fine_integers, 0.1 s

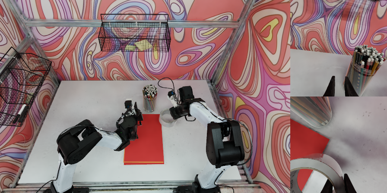R 397 -223 101, 41 23 -88, 45 -89 -2, 19. L 413 1 167, 100 -6 -1, -6 -98 17, 15. Camera -131 -46 894, 63 -2 -77, -2 -100 1
39677,-22344,10111,-28480,-6639,-7023,1861,41329,72,16657,21182,1132,20971,1497

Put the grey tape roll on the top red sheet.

38072,-20070,10334,-28420,-6917,-7359,208,41327,70,16656,21182,1130,20972,1494
